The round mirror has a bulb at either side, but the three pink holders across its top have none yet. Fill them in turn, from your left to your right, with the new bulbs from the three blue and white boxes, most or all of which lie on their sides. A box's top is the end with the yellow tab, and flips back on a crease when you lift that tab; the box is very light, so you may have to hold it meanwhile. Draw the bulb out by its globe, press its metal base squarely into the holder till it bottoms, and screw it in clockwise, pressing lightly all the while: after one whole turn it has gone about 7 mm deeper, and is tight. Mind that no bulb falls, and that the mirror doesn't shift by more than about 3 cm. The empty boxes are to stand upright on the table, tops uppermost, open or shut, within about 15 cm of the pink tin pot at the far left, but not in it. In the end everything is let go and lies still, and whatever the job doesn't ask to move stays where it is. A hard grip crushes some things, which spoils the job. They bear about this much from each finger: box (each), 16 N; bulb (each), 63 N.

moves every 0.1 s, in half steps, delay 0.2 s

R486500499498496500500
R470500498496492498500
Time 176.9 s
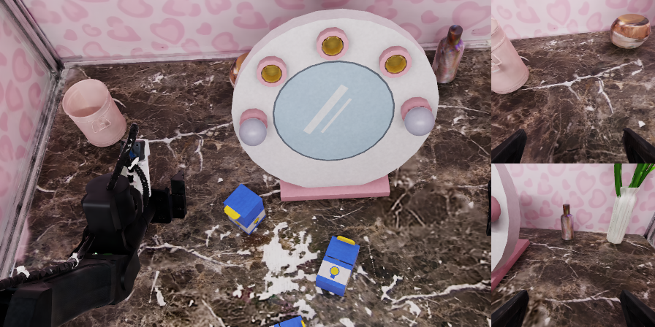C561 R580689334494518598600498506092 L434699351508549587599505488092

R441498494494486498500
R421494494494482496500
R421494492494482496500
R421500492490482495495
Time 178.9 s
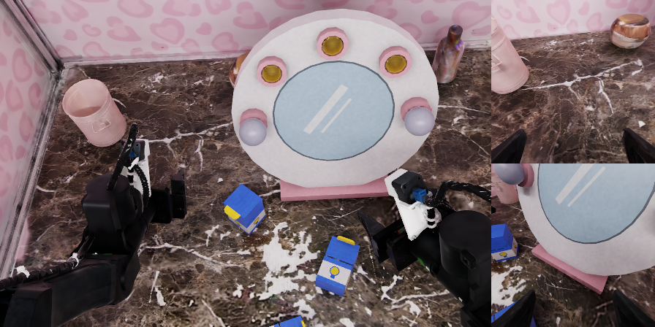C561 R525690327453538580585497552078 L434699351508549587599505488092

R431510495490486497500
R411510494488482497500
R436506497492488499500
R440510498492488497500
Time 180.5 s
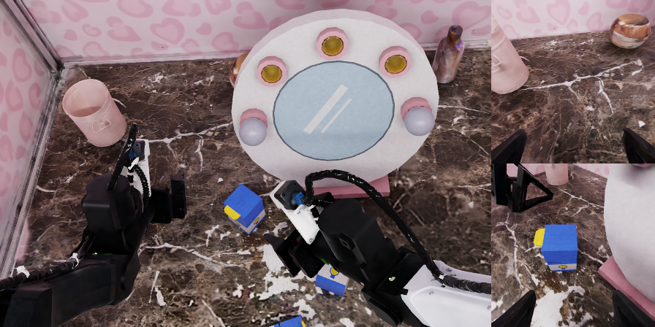C561 R488699325438551560569498573078 L434699351508549587599505488092

R476504502
R472504500500496500500
R474502500
R480498501
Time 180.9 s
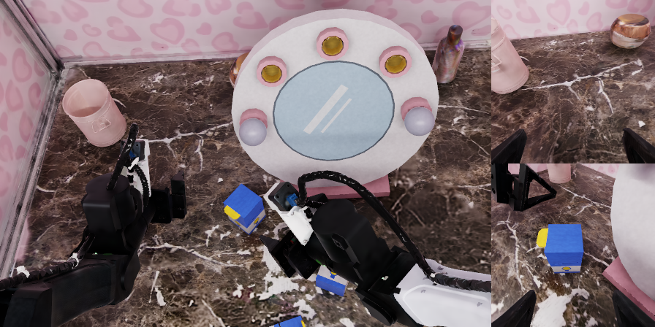C561 R486700325438551559568498573078 L434699351508549587599505488092

R486498501
R490498501
R490498503
R490498503
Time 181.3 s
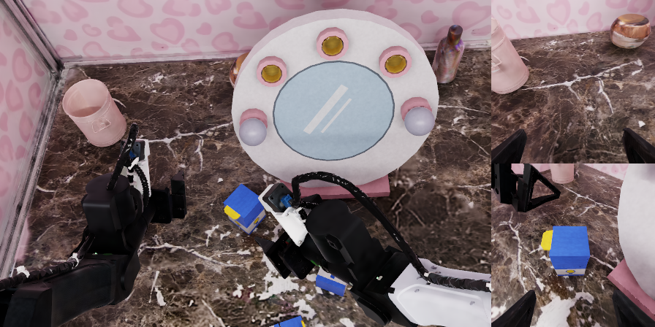C561 R484700325437551558567498574078 L434699351508549587599505488092

R490498503
R492500501
R496502498
hold
hold
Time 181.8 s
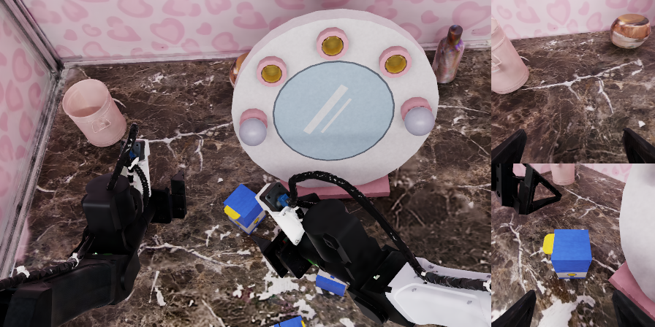C561 R483700325437551558567498574078 L434699351508549587599505488092

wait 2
R483502513
R464506529500502500500
R456512535500502500495
R460516533500502500495
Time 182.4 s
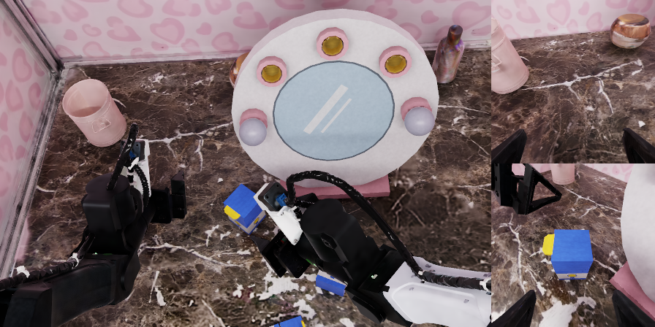C561 R482700326437551558567498574078 L434699351508549587599505488092

R472520524498502498495
R477520522
R487512513500502500495
R496508504500500500495
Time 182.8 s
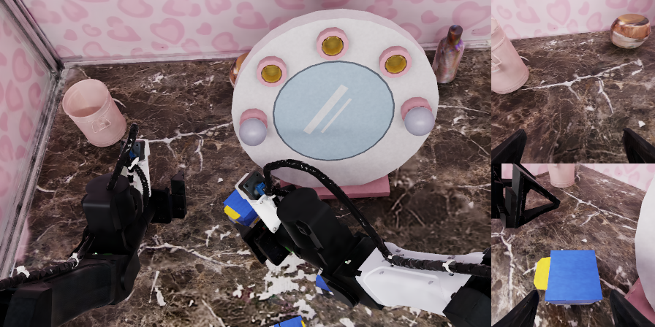C561 R475703332437551559568498574072 L434699351508549587599505488092

R500504500500500500495
R500500500500500500495
R500500500500500500495
R500500500500500500495
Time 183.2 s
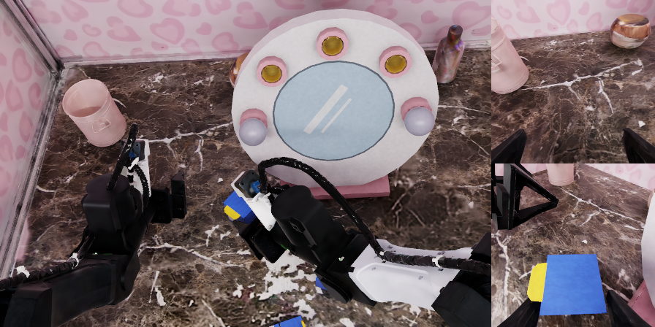C561 R474704333438552559568498573065 L434699351508549587599505488092

R500500500500500500495
R500500500500500500495
R500500500500500500495
hold
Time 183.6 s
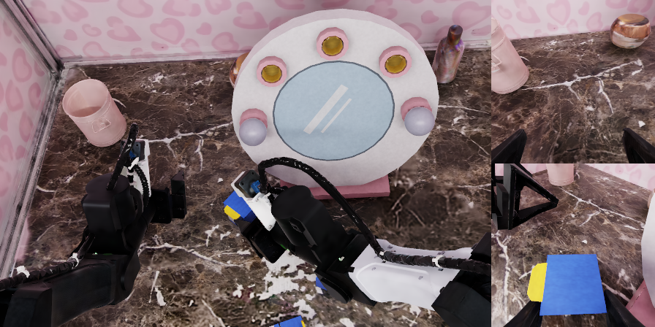C561 R474704333438552559568498573058 L434699351508549587599505488092

hold
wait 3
R500500500500500500495
R500500500500500500495
R500500500500500500495
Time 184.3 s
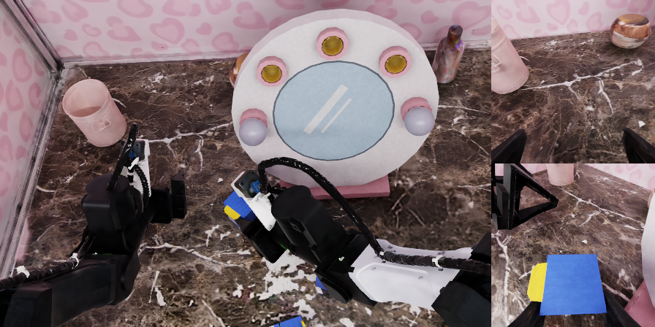C561 R474704333438552559568498573053 L434699351508549587599505488092

R500500500500500500495
R500500500500500500495
hold
hold
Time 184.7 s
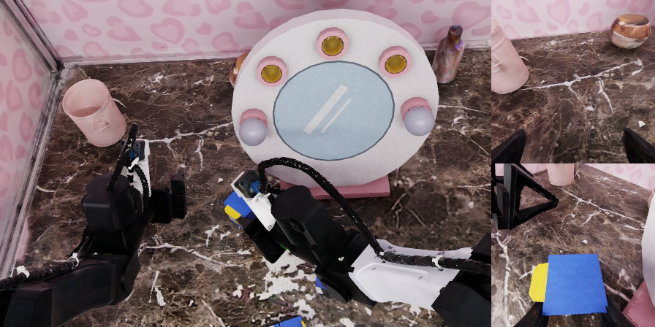C561 R474704333438552559568498573047 L434699351508549587599505488092

hold
R500500500500500500495
R500500500500500500508
hold
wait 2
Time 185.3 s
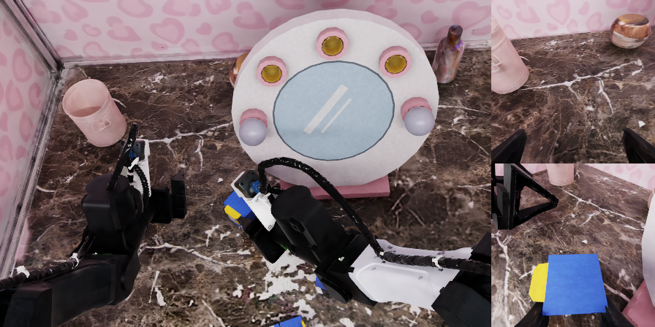C561 R474704333438552559568498573047 L434699351508549587599505488092

R500486500
R500472500
R514446493500504500500 L510494495502504500500
R527422486 L522490492504506498500
R531412486502506502500 L525488490504508498500
R543404481504508504500 L545470487510512497495
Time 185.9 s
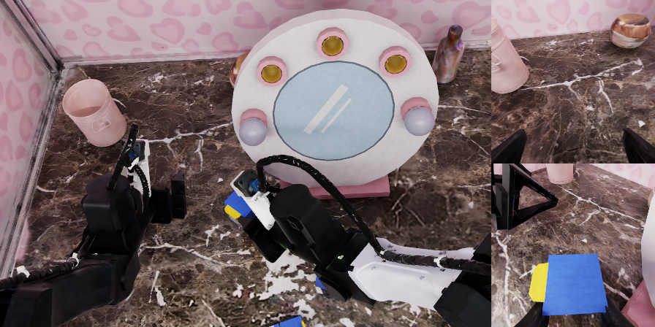C561 R474703332439553559568498573047 L434700351508549587599505488092

R554418474502510500500 L559456484514518495495
R564430467500510498500 L573448479516522495495
R550448474500508498500 L551458484514514495500
R554452474500508498500 L555460482514516493495
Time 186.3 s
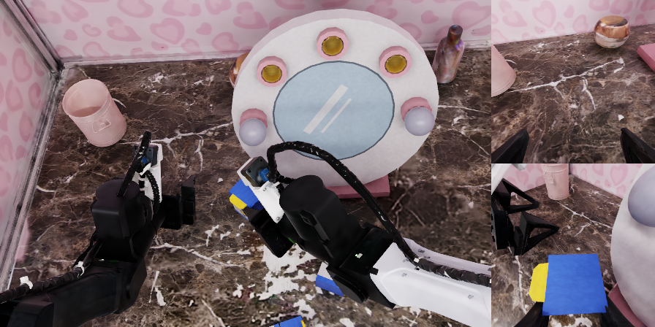C561 R479689330440551562571498571047 L441697348515547587598505481087

R564460469498510498500 L561462478514518493495
R578456462498510498500 L574450475518522493495
R562458474500510500500 L559452482516516493500
R564456473502510500500 L557450480517516491495
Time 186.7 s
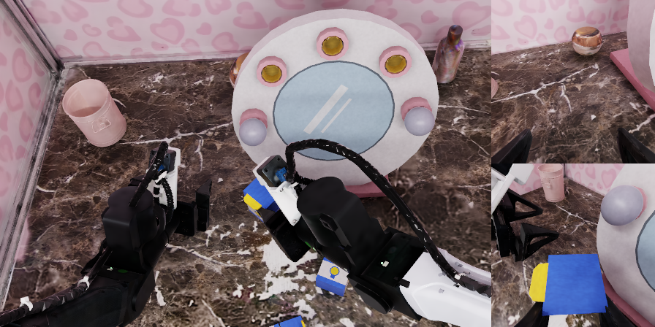C561 R486682326442552563573497568047 L451694345524543587596505471081

R572464471500510498500 L558454474515518489495
R588468464498512496500 L572450465517522489500
R572470475500510498500 L554454474515516491500
R570470473500510500500 L552454472517516489500
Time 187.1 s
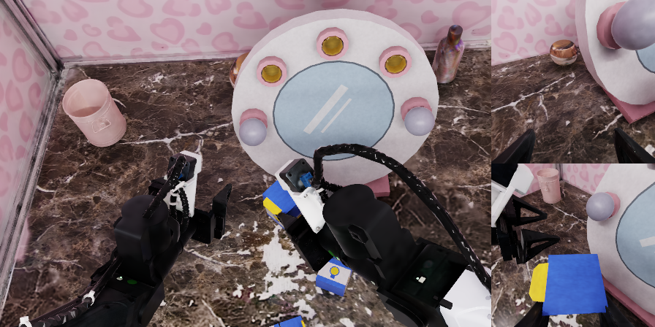C561 R494675321444551566575497566047 L461689340535538586592504461075

R574476469498510498500 L556456466517518487500
R586476462498512498500 L567454457517524487500
R570476473500510498500 L554454468515518487500
R559482478500508498500 L550452468517518487500
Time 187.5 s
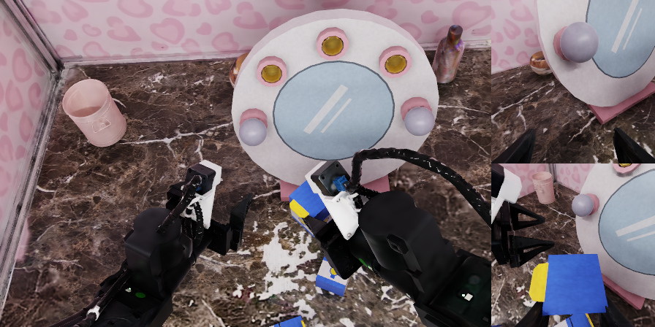C561 R504670317447551568578497563047 L471685334546532583587503451075

R549496483498506496500 L555454462517518485500
R551498480498506496500 L569454449517524485500
R541496483498506498500 L552456464515518485500
R529498488 L547456463515516483500
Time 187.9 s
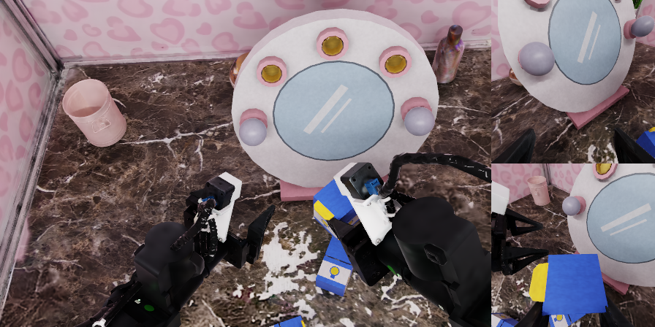C561 R511665314449550570580497560047 L481682328556526578581503441075

R520504493 L551458456515518481500
R516504495 L562460441515524481500
R516502497 L545464459513518483500
R516500497 L540470465511514485500
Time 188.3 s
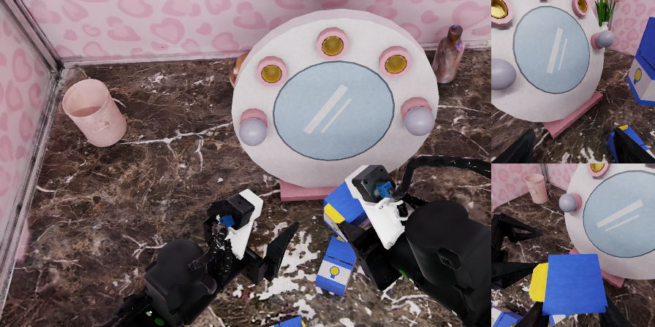C561 R514665312450551570580497560047 L490678320567519572573502431075

R514500499 L536476467509514485500
R508498499 L540478465509514487500
L532478470509512487500
L526476476507510487500
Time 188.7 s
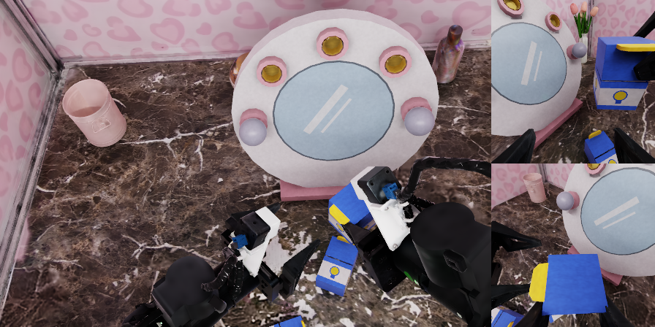C561 R515665312451551570581497559047 L497676313575513565566501425075

L521478480507508487500
L513482489505504492500
L511486489503504492500
L511486489503504492500
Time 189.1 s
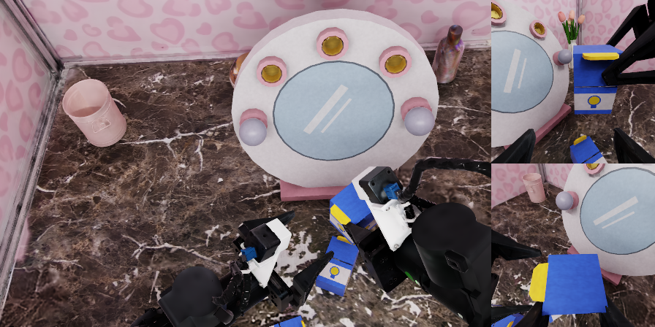C561 R516665312451551571581497558047 L502674309579508561561501421075

L513488487503504492500
L513490487504506494500
L513488487504504494500
L509488491504502494500
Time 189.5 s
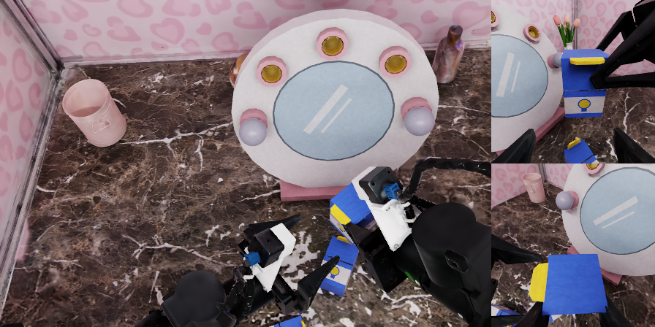C561 R516665312451551571581497558047 L503673308581506559559501419075

L508490493504502494500
L502492500
L500492502
L498492500
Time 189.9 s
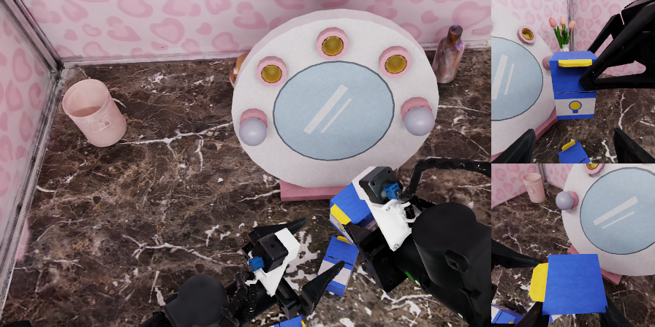C561 R516665312451551571581497558047 L505673306582505557557501418075

L498492500
L498494500
L500496502
hold
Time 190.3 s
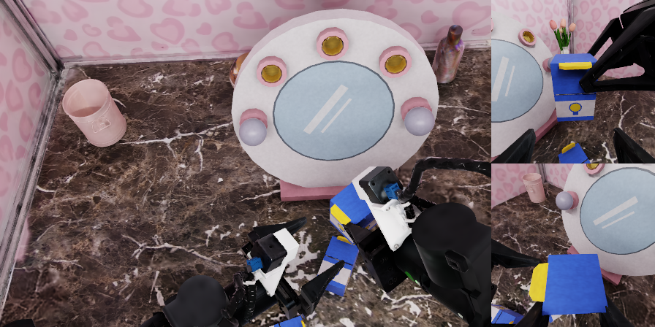C561 R516665312451551571581497558047 L505672306582503557557501418075

hold
hold
hold
L517498515500496500500
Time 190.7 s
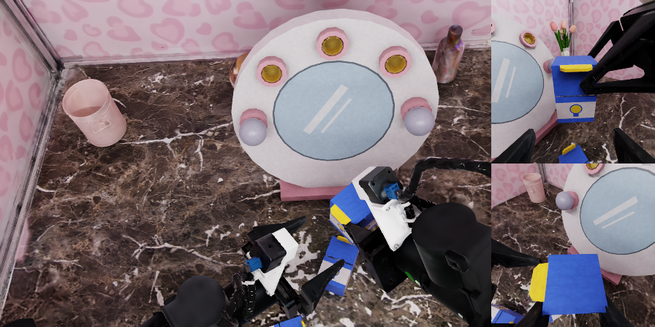C561 R516665312451551571581497558047 L505672306582502558558501418075

L534496528502494498500
L547492537502494498495
L549480539504496494495
L540472533506496494495
L536476530504498494500
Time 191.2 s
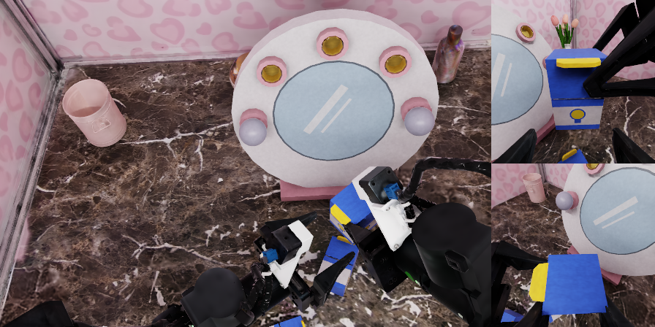C561 R516665312451551571581497558047 L510674310580505559560501420072

L523482518504498496495
L515486511502500498495
L506488506502500498495
L506488504502500498495
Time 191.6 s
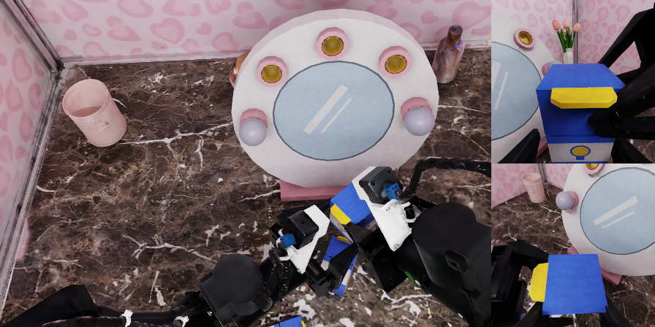C561 R516665312451551571581497558047 L514673314580503561561501420065

L506488504502500498495
L506488504502500498495
L506490504502500498495
L504496502
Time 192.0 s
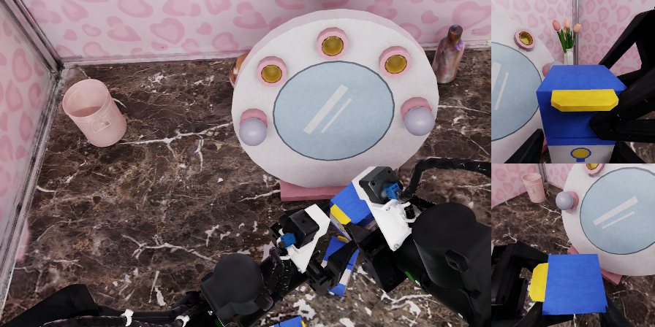C561 R516665312451551571581497558047 L514672314579502561561501421058

hold
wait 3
L500500500500500500495
L500500500500500500495
L498500500500500500495
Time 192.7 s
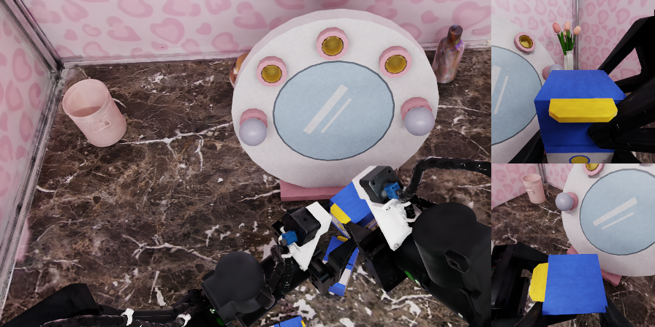C561 R516665312451551571581497558047 L515671314580501561561501420053

L498500502500500500495
L498500502500500500495
hold
hold
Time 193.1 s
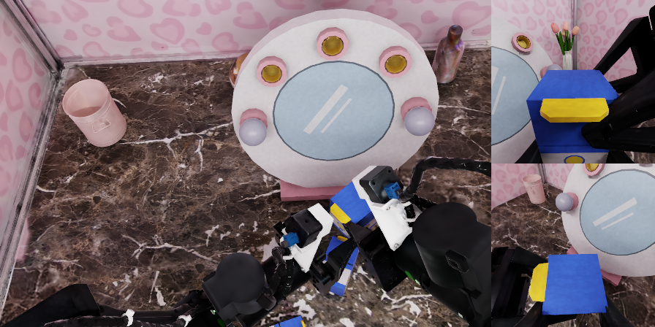C561 R516665312451551571581497558047 L516671314580501560560501420047

hold
L498500500500500500495
L498500500500500500508
hold
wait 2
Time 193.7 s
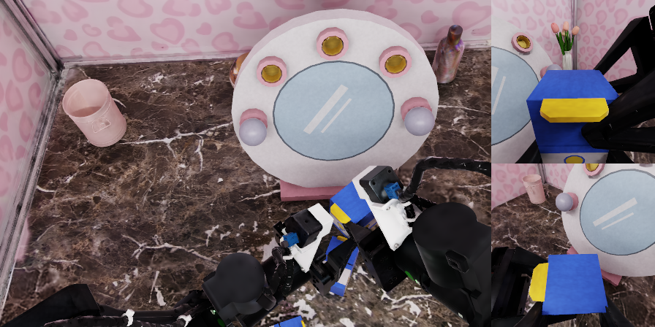C561 R516665312451551571581497558047 L516671314580501560560501420046

R500502498500500498514
R500502498500498498509
hold
L502500496
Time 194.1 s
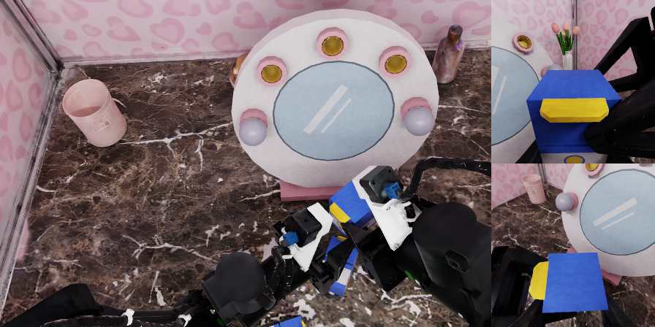C561 R516665312451551571581497558055 L515671314580501560560501420046

L502500496
L502500496
hold
R507492489506498504507
R515486481513498509507
R516484477515498511500
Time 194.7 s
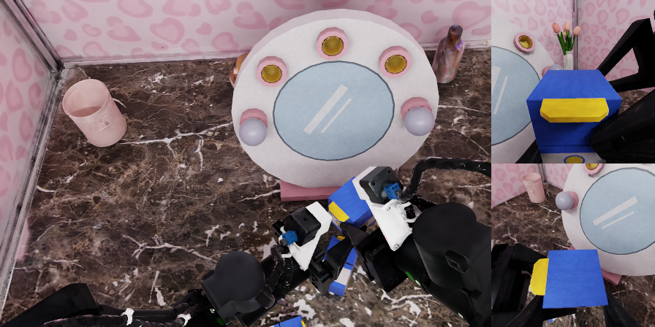C561 R516665312451551571581497558057 L515671314580501560560501420046

R507482487515498511500
R502480494513498509508
R502484496513498509508
R503484492513498509500
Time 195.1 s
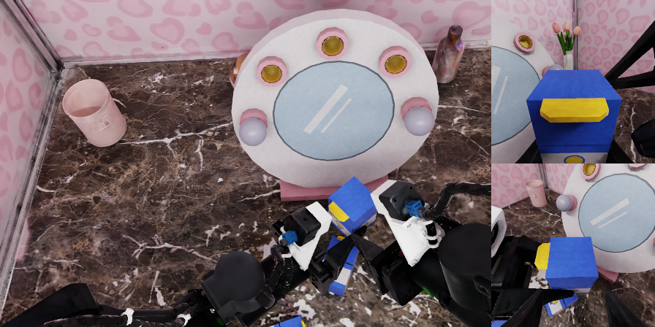C561 R519664308449546573581496558064 L515671314580501560560501420046

R503482492513498509500
R501480492513498509500
R501480492513498509500
R500486496509498507500
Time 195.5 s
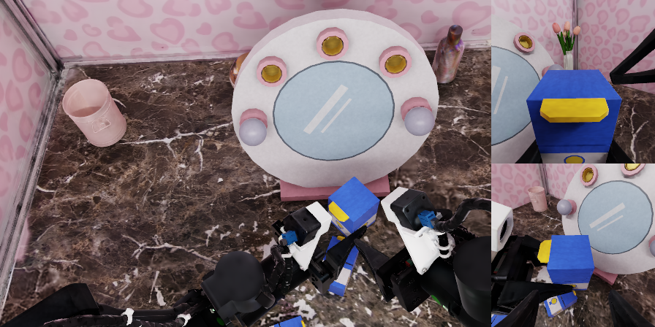C561 R521663307448541575581496558070 L515671314580501560560501420046

R496488498506498506500
R492492503504498504500
R492494503
R492494503
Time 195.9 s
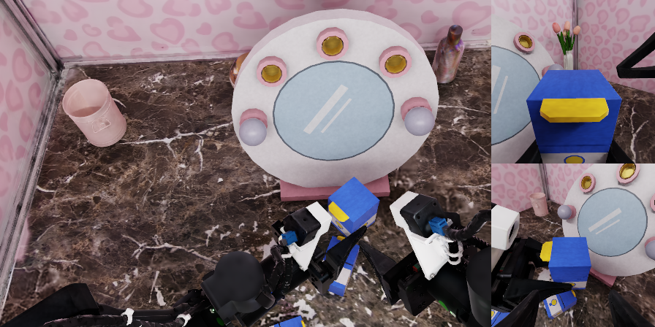C561 R522661306447537576581496558070 L515671314580501560560501420046

R492494503
R494496502
R494500500
R496504500
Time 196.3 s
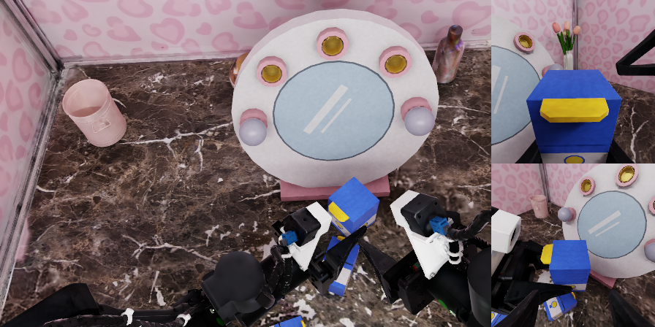C561 R522660306447536577581496558070 L515671314580501560560501420046

R498504498
hold
hold
hold
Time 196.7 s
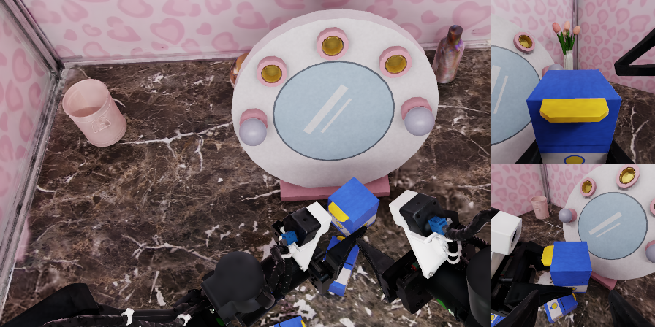C561 R521660306446535576581496559070 L515671314580501560560501420046

R493502509506500494500
R485502517509500487500
R478502526515500483500
R478494532519500481500
R480480535523502482500
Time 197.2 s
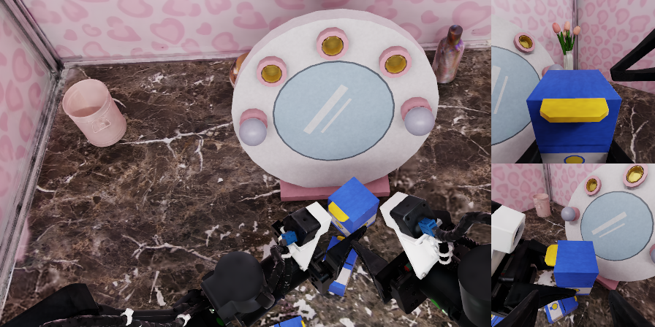C561 R519663307446537575579493561070 L515671314580501560560501420046

R481474537523502482500 L502494498
R488474527519502485495 L504490500
R495476518515502489495 L504490500
R501478510512502493495 L504490500
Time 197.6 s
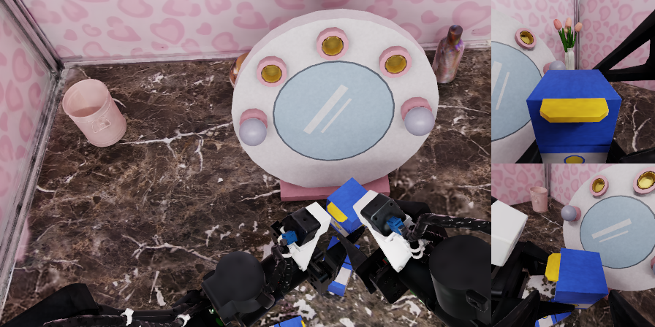C561 R515664311448537577577480561069 L514673315579503561561501421046

R503478510508504497495 L504490498
R503480510506504500495 L504490500
R503480508506504500495 L502492500
R503480508504504502495 L502494500
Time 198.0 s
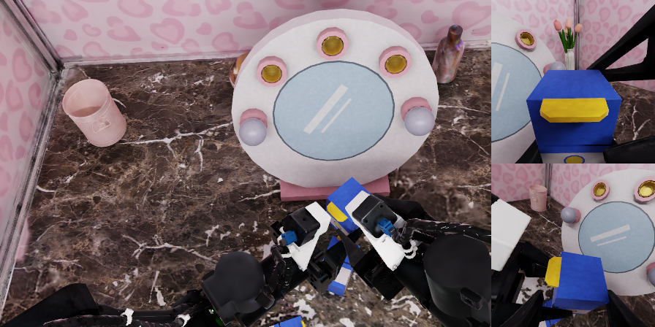C561 R515663311449536578575475561062 L515672315579502561561501421046

R501482508504504502495 L502496500
R500486506502504502495
R500494504502502500495
R500498500500502500495
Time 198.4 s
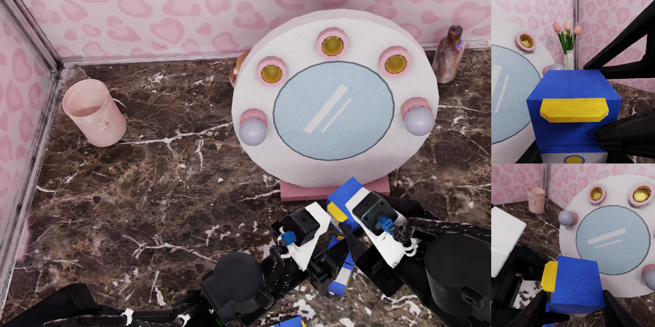C561 R515662312450534579576474559055 L515671314579501561561501421046

R500500500500500500495
hold
hold
hold
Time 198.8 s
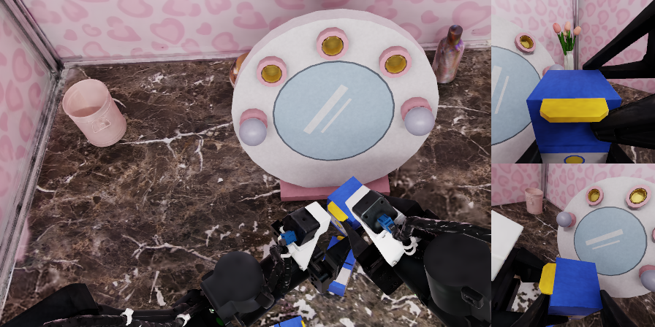C561 R515661313451534580577473558050 L515671315579501561561501421046

R500500500500500500495
R500500500500500500508
hold
hold
hold
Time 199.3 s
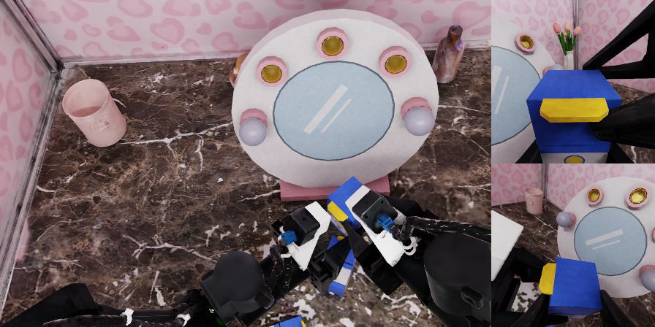C561 R515661313451534580577473558050 L515671315579501561561501421046

R500500500489506517500 L506514506500506502500
R500500500478512534500 L513526509502514502500
R500500500458526565500 L516534505498526496500
R498500498442536590500 L516540497493536490500
R492498495434540609500 L507538483481534485500
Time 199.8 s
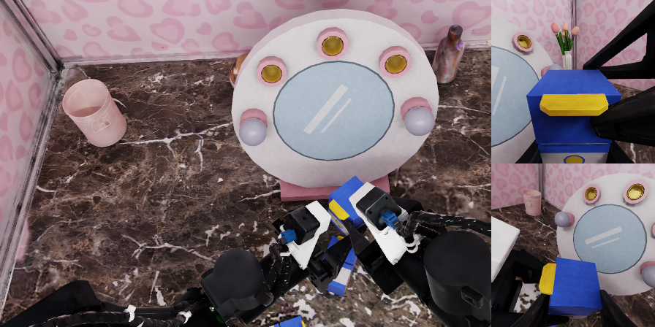C561 R516661313452534581581481556050 L516672315582500558558501418046

R487496493428542619500 L500534470473528480500
R483496491427542625500 L491528463466514476500
R483496489425542628500 L487520461462500475500
R483496489423542630500 L483512463466486478500
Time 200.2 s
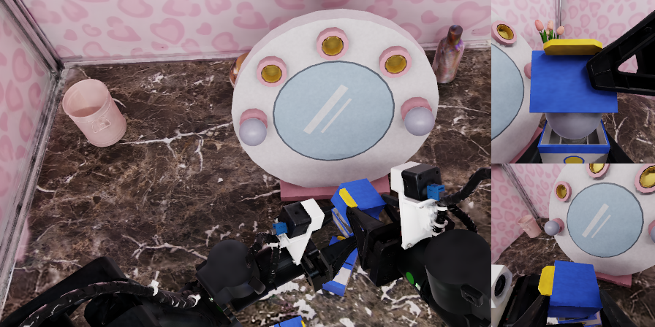C561 R517661314456535582588533534050 L516675313589497545545490411046

R483496489423542630500 L481504465471474482500
R481494489425542630500 L478494477483478487500
R481492489425542630500 L477486486491486493500
R481492489430538619500 L475482492500494496500
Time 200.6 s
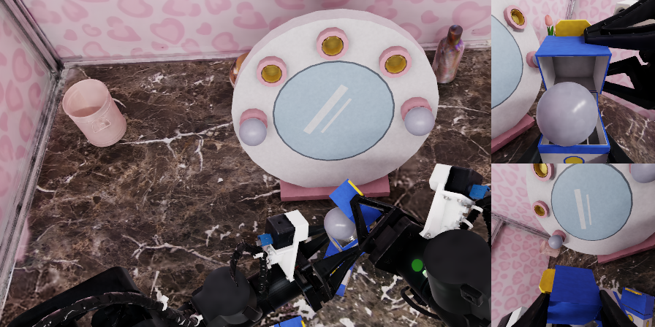C561 R517661314455536582557582495050 L514676308585495552548470418046

R483496489436532609500 L471482492
R489504493453522573508 L471490492
R491508491469510544500 L473496492
R493510492482504523514 L477498494
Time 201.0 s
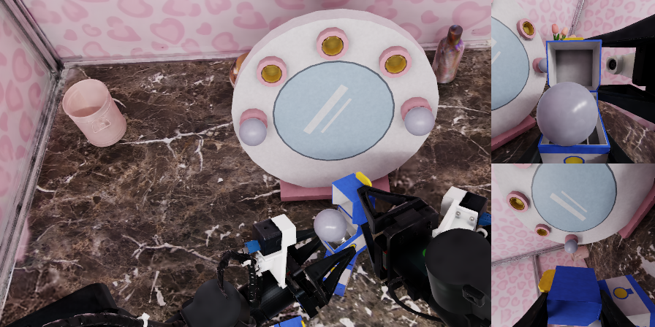C561 R516658314452534581503593462048 L511672306583492556550467420046

R495510492489502513508 L479496493
R501506488492500507500 L486498495
R507508479492498503500 L492502497
R521506458489492489500 L494506498
